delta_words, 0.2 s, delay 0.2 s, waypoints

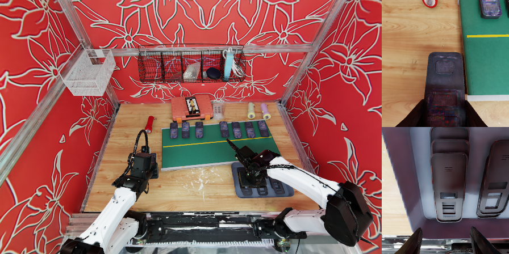R 247 796 268, 1 100 -2, 100 -1 2, 62. L -215 780 357, -4 76 65, 100 0 6, 47. Camera 864, -2 79 61, 100 2 0

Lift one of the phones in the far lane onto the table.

R right 0 tipaway 1 close 1 L left 20 down 19 near 19 cw 1 close 44
